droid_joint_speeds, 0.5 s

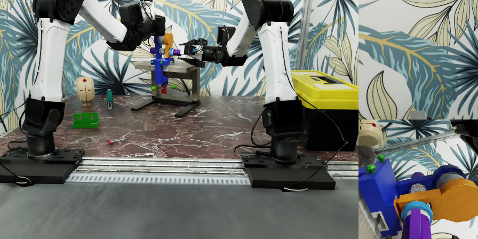R joints 16 113 68 47 -51 -78, 469 -38 241, 40 92 2, 18 -10 98, 47. L joints -30 106 70 52 -6 2, 495 39 356, 88 -40 27, -41 -91 0, 14. Camera -658 -73 354, 95 4 -32, 4 -100 0

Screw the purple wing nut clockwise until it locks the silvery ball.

[0.03, 0.03, 0.04, -0.01, 0.03, 0.00, 0.50, 0.00, 0.00, 0.00, 0.00, 0.00, 0.00, 1.00]
